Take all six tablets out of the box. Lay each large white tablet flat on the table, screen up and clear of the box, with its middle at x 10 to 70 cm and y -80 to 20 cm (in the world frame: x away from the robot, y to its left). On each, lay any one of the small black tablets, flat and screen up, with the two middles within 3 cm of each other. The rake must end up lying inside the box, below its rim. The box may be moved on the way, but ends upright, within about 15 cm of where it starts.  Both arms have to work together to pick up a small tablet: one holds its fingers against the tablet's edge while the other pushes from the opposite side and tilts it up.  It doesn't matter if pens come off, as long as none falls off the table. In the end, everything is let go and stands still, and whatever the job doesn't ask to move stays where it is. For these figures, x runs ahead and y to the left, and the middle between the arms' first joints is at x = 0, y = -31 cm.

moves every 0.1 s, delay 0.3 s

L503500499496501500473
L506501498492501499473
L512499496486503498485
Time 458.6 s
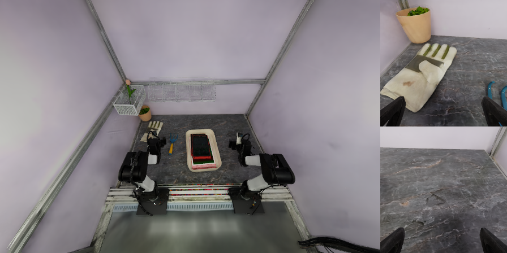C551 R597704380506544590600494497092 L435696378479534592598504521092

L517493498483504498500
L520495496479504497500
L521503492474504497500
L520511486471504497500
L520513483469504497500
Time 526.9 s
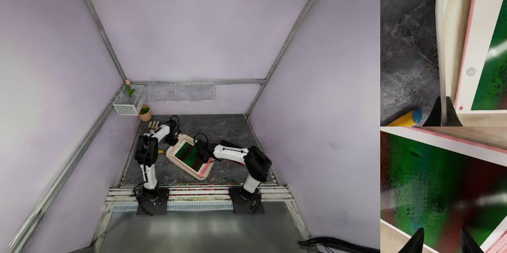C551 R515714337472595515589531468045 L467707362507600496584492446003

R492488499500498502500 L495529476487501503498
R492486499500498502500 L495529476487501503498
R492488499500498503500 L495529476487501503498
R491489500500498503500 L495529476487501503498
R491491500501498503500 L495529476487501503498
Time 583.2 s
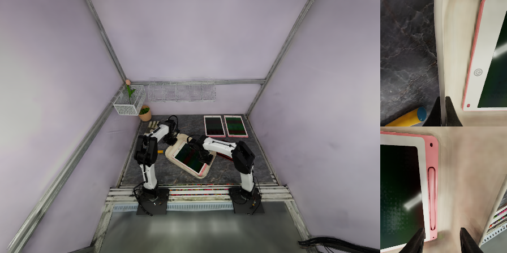C551 R533711324523595480583470454044 L465707363505600497585494448003

R487496515510501507500 L504529473486503502498
R487496514510501507500 L504529473486503502498
R487495514510501507500 L504529473486503502498
R489495513509501506500 L504529473486503502498
R492494510508501505500 L504529473486503502498
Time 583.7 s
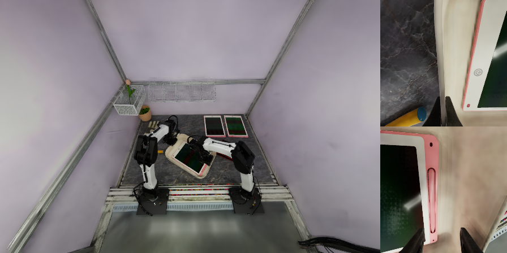C551 R533712325522596481584471453044 L465707363505600497585494448003

R495495507506500503500 L504529473486503502498
R497497504503500501500 L504529473486503502498
L504529473486503502498
L504529473486503502498
L504529473486503502498
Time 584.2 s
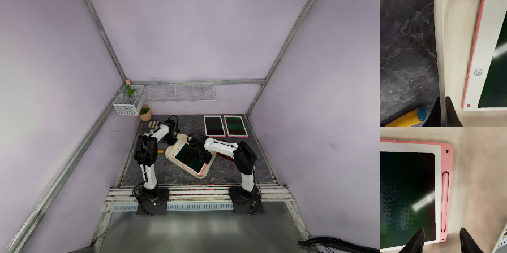C551 R530711328517598489585480451044 L465707363505600497585494448003

R508507493498500496460 L504529473486503502498
R516514487495500493460 L504529473486503502498
R522520484494500491477 L504529473486503502498
R524522484494500490500 L504529473486503502498
R517520489496500493500 L504529473486503502498
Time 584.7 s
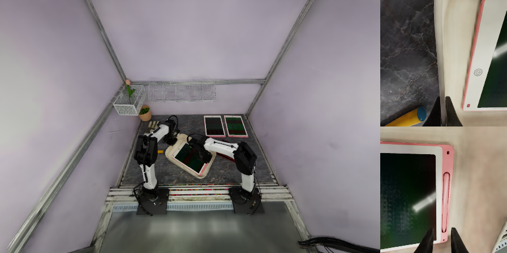C551 R531712327519597488584478451000 L465707363505600497585494448003

R512519493497500496500 L504529473486503502498
R504520498 L504529473486503502498
R498521501499500500500 L504529473486503502498
R492520506501500502500 L504529473486503502498
R488520508502500504500 L504529473486503502498
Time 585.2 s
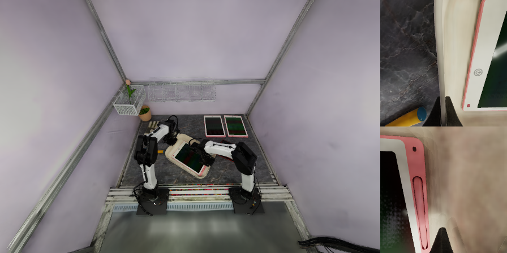C551 R537717323525595484583470452000 L465707363505600497585494448003

R484515510503500506500 L504529473486503502498
R481512511504500508500 L504529473486503502498
R480509511505500510500 L504529473486503502498
R478506511506500512500 L504529473486503502498
R477505511506500514500 L504529473486503502498
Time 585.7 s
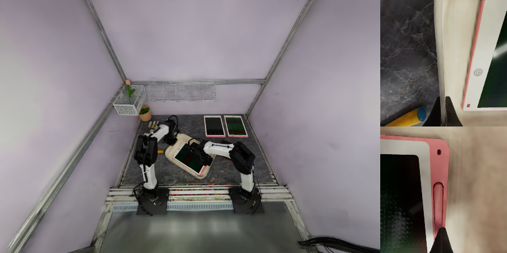C551 R532721327518598490584479451000 L465707363505600497585494448003

R474504513507500516500 L504529473486503502498
R475504512506499514500 L504529473486503502498
R479503510505499511500 L504529473486503502498
R484504507503499508500 L504529473486503502498
R488504504501499506500 L504529473486503502498
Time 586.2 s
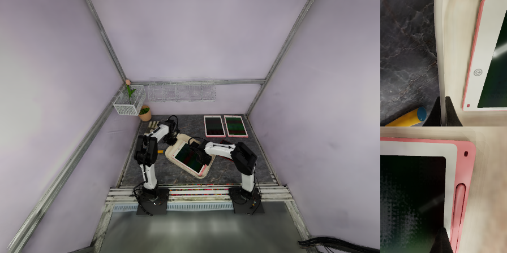C551 R526721331507600497586492450000 L465707363505600497585494448003

R501503496498500502500 L504529473486503502498
R510503490496500499500 L504529473486503502498
R517503485495500497500 L504529473486503502498
R517503485494500496500 L504529473486503502498
R512497488496499499500 L504529473486503502498
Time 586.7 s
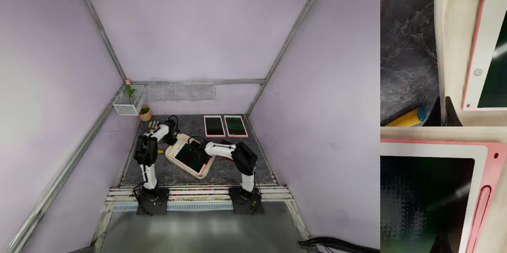C551 R524721332503600500586497450000 L465707363505600497585494448003

R507492492498499502500 L504529473486503502498
R504491495499500503500 L504529473486503502498
R498491499500500504500 L504529473486503502498
R495494500499500504500 L504529473486503502498
R494496501499499504500 L504529473486503502498
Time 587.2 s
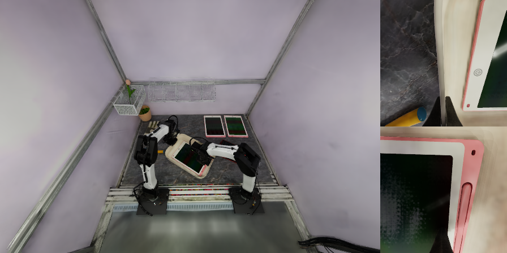C551 R527720330503600499586497449000 L465707363505600497585494448003

R493496502499499504500 L504529473486503502498
R494496502500499504500 L504529473486503502498
R494496502500500503500 L504529473486503502498
R494496502500500503500 L504529473486503502498
R494496502500499503500 L504529473486503502498
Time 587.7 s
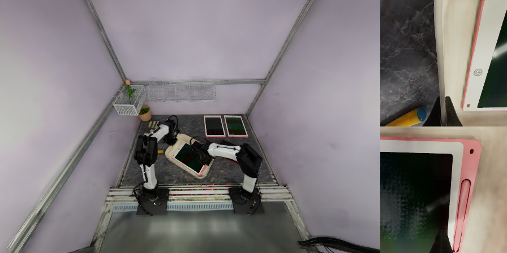C551 R527719330502600499586498449000 L465707363505600497585494448003

R494496502500499503500 L504529473486503502498
R495496502500499503500 L504529473486503502498
R495496502 L504529473486503502498
R497497502 L504529473486503502498
R498498502 L504529473486503502498
L504529473486503502498
L504529473486503502498
L504529473486503502498
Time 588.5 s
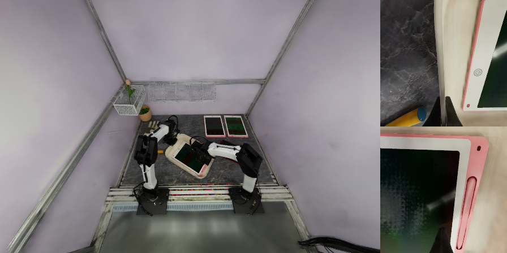C551 R525718330500600499587500450000 L465707363505600497585494448003

R499491501500500500540 L504529473486503502498
R498482502500500499540 L504529473486503502498
R503478499497500494530 L504529473486503502498
R511480494493501489506 L504529473486503502498
R519490489491501485500 L504529473486503502498
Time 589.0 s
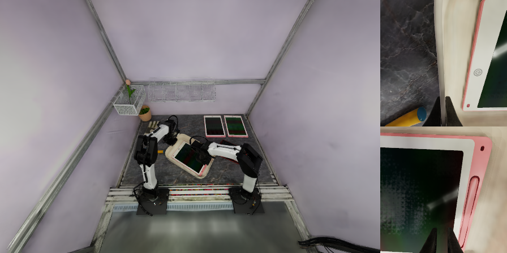C551 R523715332498600500587502450040 L465707363505600497585494448003

R524502486489501482500 L504529473486503502498
R526512485488501480500 L504529473486503502498
R525514487489501482500 L504529473486503502498
R520512490492501486500 L504529473486503502498
R516509492495501489500 L504529473486503502498
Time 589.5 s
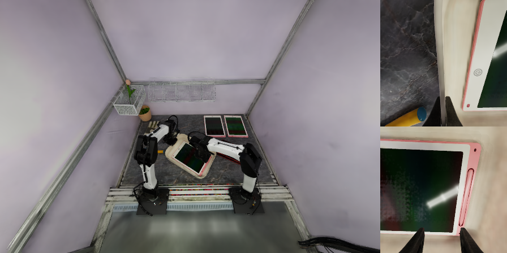C551 R524708331505600495587494451044 L465707363505600497585494448003

R512509494497500491500 L504529473486503502498
R511510496497500492500 L504529473486503502498
R511510497497501492500 L504529473486503502498
R510510497497501492500 L504529473486503502498
R508509497498500494500 L504529473486503502498
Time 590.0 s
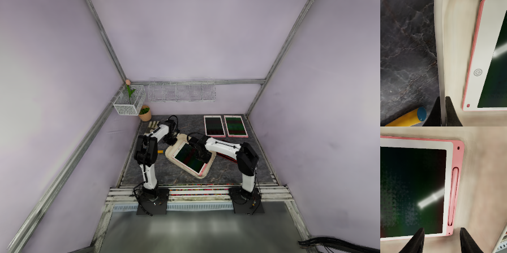C551 R527709329511599491586486451044 L465707363505600497585494448003

R506505498499501496500 L504529473486503502498
R504501499 L504529473486503502498
R503501499 L504529473486503502498
R501501499 L504529473486503502498
L504529473486503502498
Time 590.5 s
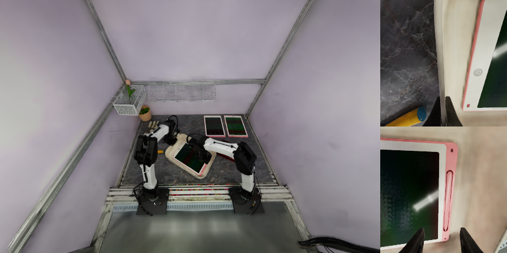C551 R529711328516598489585480451044 L465707363505600497585494448003

L504529473486503502498
R509508494497500496460 L504529473486503502498
R518514488495500493460 L504529473486503502498
R523520485494499491478 L504529473486503502498
R524523484494499490500 L504529473486503502498
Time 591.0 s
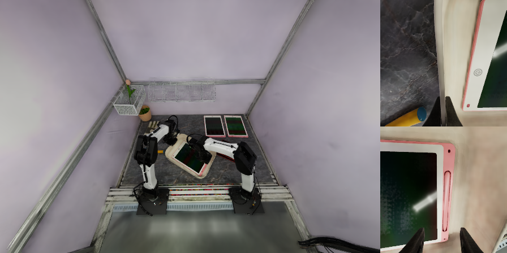C551 R529711328517598489585480451022 L465707363505600497585494448003

R517520489496499493500 L504529473486503502498
R511518494498499497500 L504529473486503502498
R502517500501500501500 L504529473486503502498
R495517504502500503500 L504529473486503502498
R487516509504500505500 L504529473486503502498
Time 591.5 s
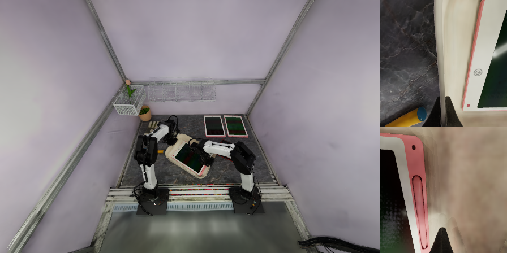C551 R538718322528594482582467453000 L465707363505600497585494448003

R482515512504500507500 L504529473486503502498
R478511515506500510500 L504529473486503502498
R475506517508500513500 L504529473486503502498
R471502518509499515500 L504529473486503502498
R466500521511499519500 L504529473486503502498
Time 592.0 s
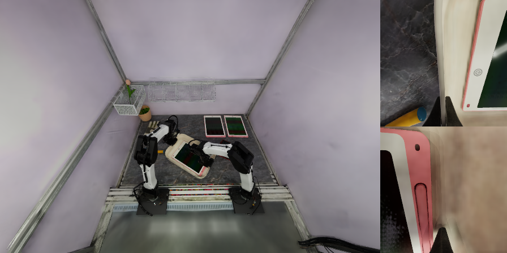C551 R535723324525596485583471452000 L465707363505600497585494448003

R462499523513499522500 L504529473486503502498
R457498526515500525500 L504529473486503502498
R456498527514499524500 L504529473486503502498
R454498528513499524500 L504529473486503502498
R455498529513499523500 L504529473486503502498
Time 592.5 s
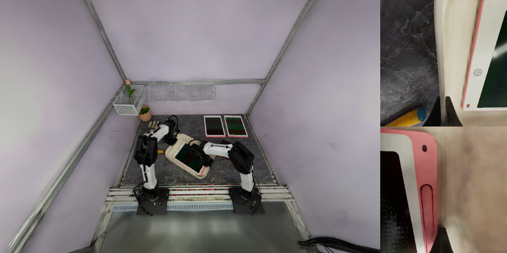C551 R535723324522597487584475451000 L465707363505600497585494448003

R455498529513499522500 L504529473486503502498
R464498523511499520500 L504529473486503502498
R471497518510500518500 L504529473486503502498
R476497514509500516500 L504529473486503502498
R478497513508499514500 L504529473486503502498
R481492511507499514500 L504529473486503502498
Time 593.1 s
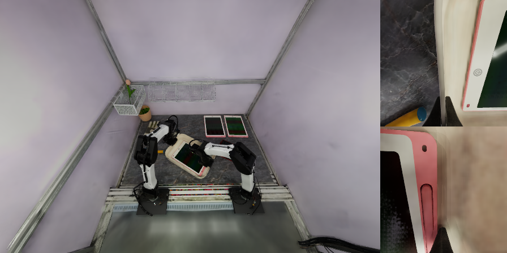C551 R534723325518598489584478451000 L465707363505600497585494448003

R482487510507499515500 L504529473486503502498
R480486511507499515500 L504529473486503502498
R479485511506499513500 L504529473486503502498
R479487512505499512500 L504529473486503502498
R480488511505499510500 L504529473486503502498
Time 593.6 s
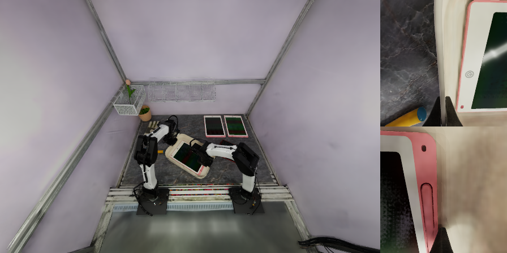C551 R531722327509599495586489450000 L465707363505600497585494448003

R482488510504499510500 L504529473486503502498
R484488509504499509500 L504529473486503502498
R486489508504499508500 L504529473486503502498
R487489507503499508500 L504529473486503502498
R487489507503499507500 L504529473486503502498
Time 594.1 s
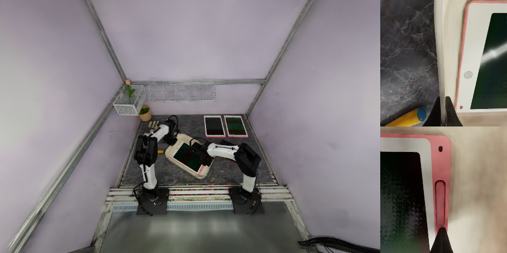C551 R529721328506600496586493450000 L465707363505600497585494448003

R487489507503499507500 L504529473486503502498
R489489506503499506500 L504529473486503502498
R492491504502499505500 L504529473486503502498
R496495502501499503500 L504529473486503502498
R498499501 L504529473486503502498
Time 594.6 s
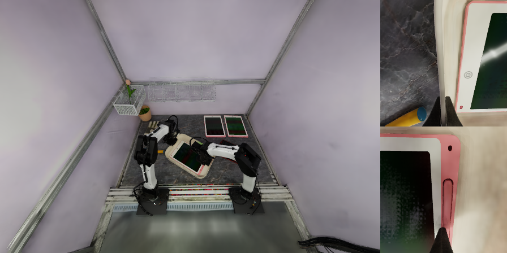C551 R526720330502600498586497450000 L465707363505600497585494448003

L504529473486503502498
L504529473486503502498
L504529473486503502498
L504529473486503502498
L504529473486503502498
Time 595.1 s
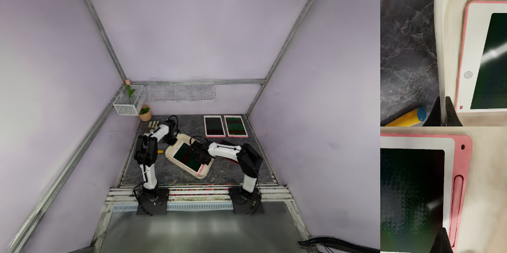C551 R525718330499600499587501450007 L465707363505600497585494448003

L504529473486503502498
L504529473486503502498
R499492501500500499540 L504529473486503502498
R498482502500500500540 L504529473486503502498
R503479499497500495530 L504529473486503502498
R512481493493500489506 L504529473486503502498
R518489489491500485500 L504529473486503502498
R522500486490500482500 L504529473486503502498
R525509485489500481500 L504529473486503502498
R524510486490500482500 L504529473486503502498
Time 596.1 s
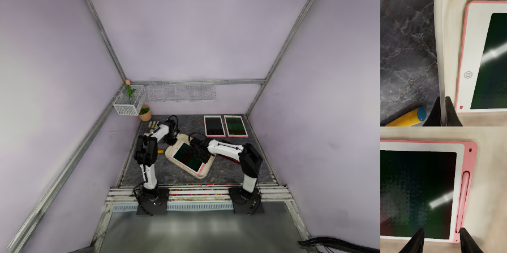C551 R522709332499600499587501450044 L465707363505600497585494448003

R519507489493500487500 L504529473486503502498
R515504492496500491500 L504529473486503502498
R512504494497500493500 L504529473486503502498
R510505495498500493500 L504529473486503502498
R509505496498500494500 L504529473486503502498
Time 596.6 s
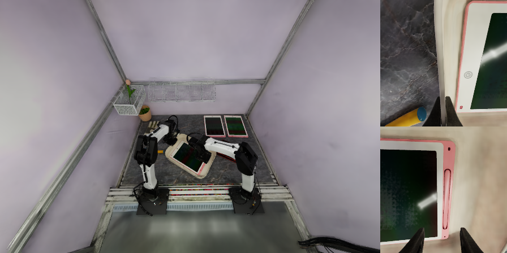C551 R527710329511599491586485451044 L465707363505600497585494448003

R509505496498501494500 L504529473486503502498
R507505497498500495500 L504529473486503502498
R505504498499500496500 L504529473486503502498
R503502499 L504529473486503502498
L504529473486503502498
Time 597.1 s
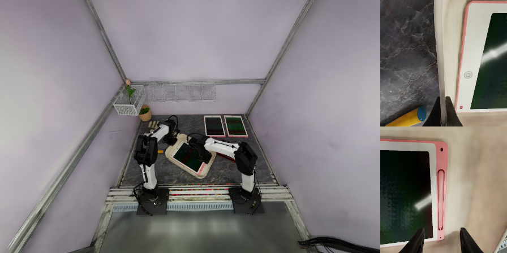C551 R529710328515598489586481452044 L465707363505600497585494448003

L504529473486503502498
L504529473486503502498
L504529473486503502498
R507506494498501497460 L504529473486503502498
R516512489496500494460 L504529473486503502498
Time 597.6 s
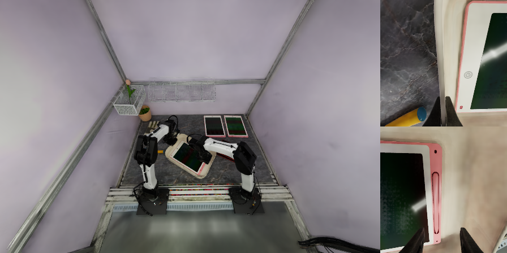C551 R530711328517598489585479452044 L465707363505600497585494448003

R522519485494500491477 L504529473486503502498
R526524483493500490500 L504529473486503502498
R520522487495500492500 L504529473486503502498
R515520491497500496500 L504529473486503502498
R505518498500500500500 L504529473486503502498
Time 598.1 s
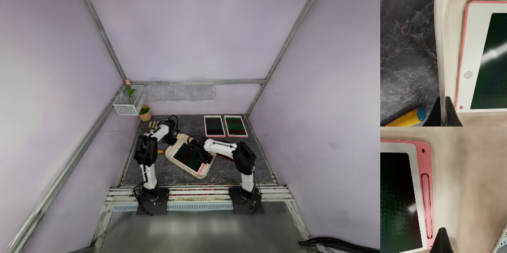C551 R535715324525596484583471453000 L465707363505600497585494448003

R498519502 L504529473486503502498
R490518508503500504500 L504529473486503502498
R486517510504500506500 L504529473486503502498
R481512513506500509500 L504529473486503502498
R478507514507500512500 L504529473486503502498
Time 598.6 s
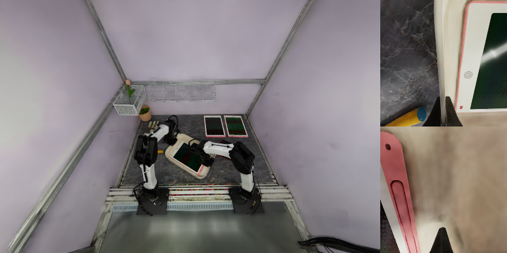C551 R536721324526595484583469453000 L465707363505600497585494448003

R476504514508500514500 L504529473486503502498
R475501514509500515500 L504529473486503502498
R473500515510500517500 L504529473486503502498
R470498517511500519500 L504529473486503502498
R470498517510500519500 L504529473486503502498
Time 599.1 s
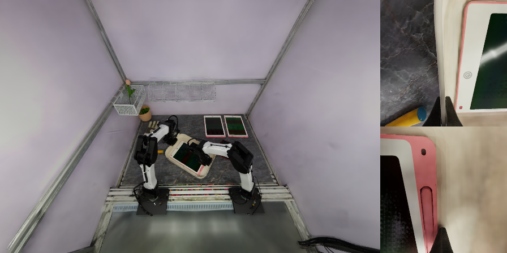C551 R532723327520597488584477452000 L465707363505600497585494448003

R472498516508500517500 L504529473486503502498
R477498513506500514500 L504529473486503502498
R478498511506499513500 L504529473486503502498
R487498505504499510500 L504529473486503502498
R494498501503499508500 L504528473486503502498
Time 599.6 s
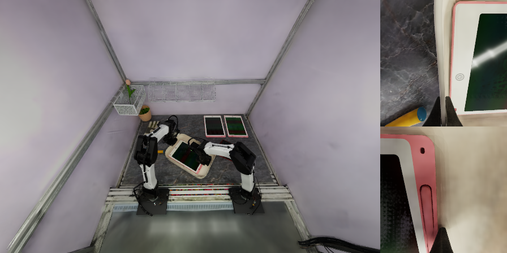C551 R529723329513599493586486450000 L465707363505600497585494448003

R499497497501499506500 L504529473486503502498
R500497496500500505500 L504529473486503502498
R498492498502500507500 L504529473486503502498
R496487499503499509500 L504529473486503502498
R493486501503499510500 L504529473486503502498
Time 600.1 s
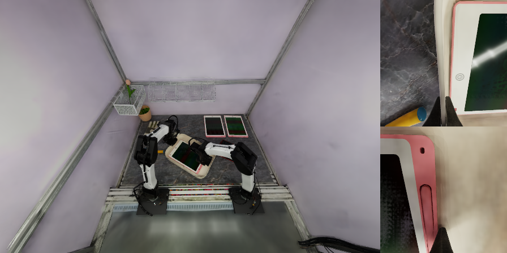C551 R529723329510599495586488450000 L465707363505600497585494448003

R489486504504499510500 L504529473486503502498
R488490505503499509500 L504529473486503502498
R488492505503499508500 L504529473486503502498
R489492505502499507500 L504529473486503502498
R490492504502499507500 L504529473486503502498
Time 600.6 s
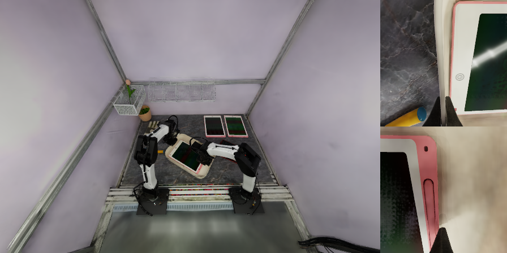C551 R528720329506600497586494450000 L465707363505600497585494448003

R491492504502499506500 L504529473486503502498
R491492504502499506500 L504529473486503502498
R491492504502499506500 L504529473486503502498
R491492504502499506500 L504529473486503502498
R492492504502499506500 L504529473486503502498
R494493503502499505500 L504529473486503502498
R496495502501500503500 L504529473486503502498
L504529473486503502498
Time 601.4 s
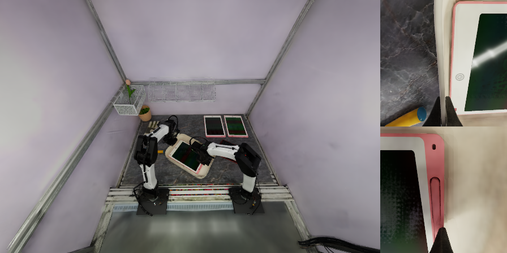C551 R526719330502600498587497450000 L465707363505600497585494448003

L504529473486503502498
R501502500 L504529473486503502498
R501502500 L504529473486503502498
R501502500 L504529473486503502498
R501502499 L504529473486503502498
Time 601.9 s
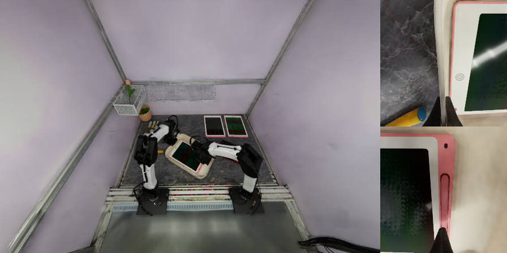C551 R525718331499600499587501450000 L465707363505600497585494448003

L504529473486503502498
L504529473486503502498
R501502499 L504529473486503502498
L504529473486503502498
L504529473486503502498
L504529473486503502498
L504529473486503502498
L504529473486503502498
L504529473486503502498
L504529473486503502498
L504529473486503502498
R500500500501496502540 L504529473486503502498
R499499500502492505540 L504529473486503502498
R499497500503488507530 L504529473486503502498
R497493500504486510506 L504529473486503502498
R494488503506486512500 L504529473486503502498
R493487504507485513500 L504529473486503502498
R493496504505489510500 L504529473486503502498
R495505503503492507500 L504529473486503502498
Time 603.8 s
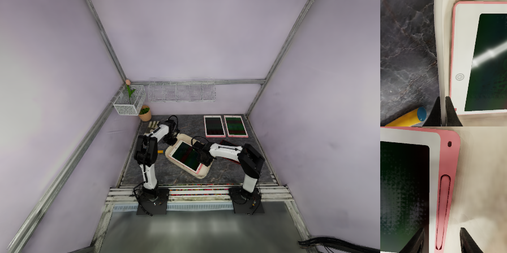C551 R525719330493600501591506460044 L465707363505600497585494448003

R495509503502495504500 L504529473486503502498
R496510502502497503500 L504529473486503502498
R499512500500498501500 L504529473486503502498
R504515497498499499500 L504529473486503502498
R508517493497499497500 L504529473486503502498
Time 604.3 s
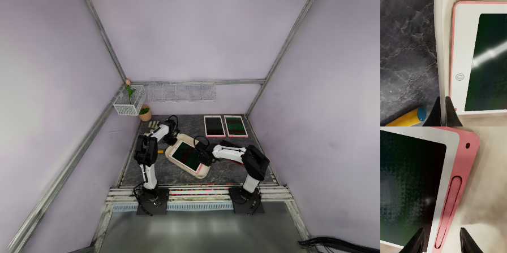C551 R524720330486599503594514468044 L465707363505600497585494448003

R510516492496499496500 L504529473486503502498
R498509500499499500500 L504529473486503502498
R488505507502498504500 L504529473486503502498
R486505508502498504500 L504529473486503502498
R484505509502499504500 L504529473486503502498
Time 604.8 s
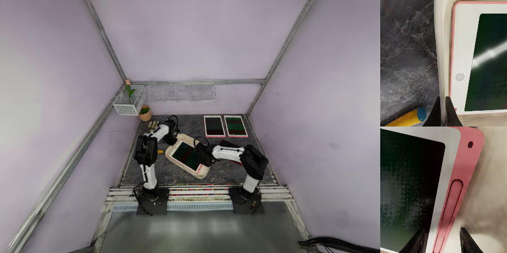C551 R524722330487599503594513468044 L465707363505600497585494448003

R477501514504498507500 L504529473486503502498
R472496518506498510500 L504529473486503502498
R467491522508498513500 L504529473486503502498
R463487524510498515500 L504529473486503502498
R463487525510498515500 L504529473486503502498
R459482528512498517500 L504529473486503502498
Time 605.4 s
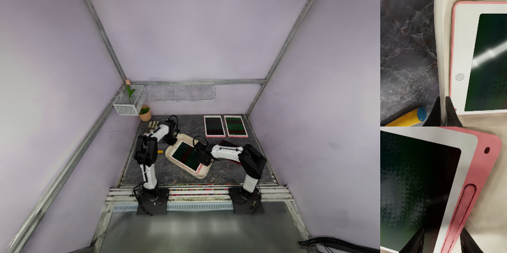C551 R522722332485599504594515469045 L465707363505600497585494448003

R456477531513498519500 L504529473486503502498
R455474531514498519500 L504529473486503502498
R455471532514498520500 L504529473486503502498
R455469532514498520500 L504529473486503502498
R457467530513498519500 L504529473486503502498
R461467528512498517500 L504529473486503502498
R462466527512498517500 L504529473486503502498
R462464527512498517500 L504529473486503502498
R462463527512498517500 L504529473486503502498
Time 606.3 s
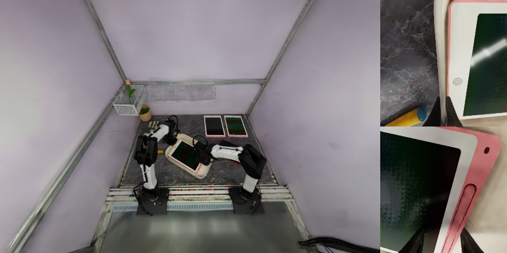C551 R521721333484599504594517469045 L465707363505600497585494448003

R462463526512498517500 L504529473486503502498
R462465527513498517500 L504529473486503502498
R462467527513498518500 L504529473486503502498
R462468527513498518500 L504529473486503502498
R462467527513498518500 L504529473486503502498
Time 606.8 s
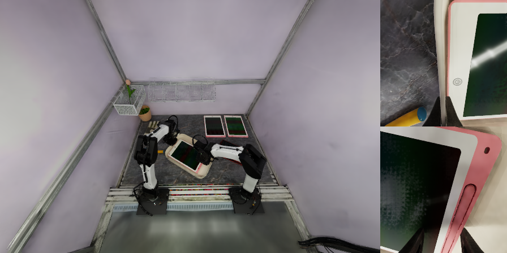C551 R521719333485599504594515469045 L465707363505600497585494448003

R462468527513498518500 L504529473486503502498
R463469527513498518500 L504529473486503502498
R463469527513498518500 L504529473486503502498
R463470527513498518500 L504529473486503502498
R463466531519500515500 L504529473486503502498
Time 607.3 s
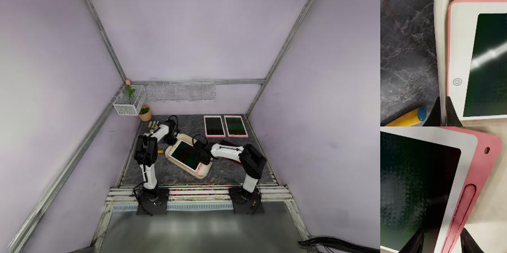C551 R521719333485599503594515469045 L465707363505600497585494448003

R463463536526502512500 L504529473486503502498
R462460534531503511500 L504529473486503502498
R462457533534504511500 L504529473486503502498
R462456531535505512500 L504529473486503502498
R463457530536506512500 L504529473486503502498
R463460529536506513500 L504529473486503502498
R464462528535506513500 L504529473486503502498
